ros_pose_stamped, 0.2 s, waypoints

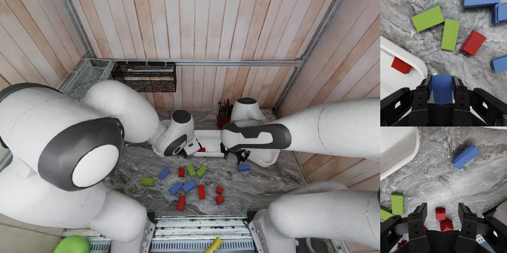R 260 -152 151, -20 0 -98, -53 -84 11, 49. L 334 72 110, 14 -3 -99, -49 87 -10, 31. Camera -125 58 879, 63 -1 -77, -1 -100 0
right_pose: {position: {x: 0.2597, y: -0.1520, z: 0.1509}, orientation: {x: 0.954, y: -0.280, z: -0.098, w: 0.028}}
right_gripper: {position: 0.0491}
left_pose: {position: {x: 0.3335, y: 0.0720, z: 0.1098}, orientation: {x: -0.257, y: 0.964, z: -0.033, w: 0.065}}
left_gripper: {position: 0.0312}

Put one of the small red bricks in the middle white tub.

right_pose: {position: {x: 0.2100, y: -0.1214, z: 0.1409}, orientation: {x: 0.954, y: -0.281, z: -0.103, w: 0.026}}
left_pose: {position: {x: 0.3539, y: 0.1018, z: 0.1198}, orientation: {x: -0.389, y: 0.920, z: -0.009, w: 0.038}}
left_gripper: {position: 0.0000}
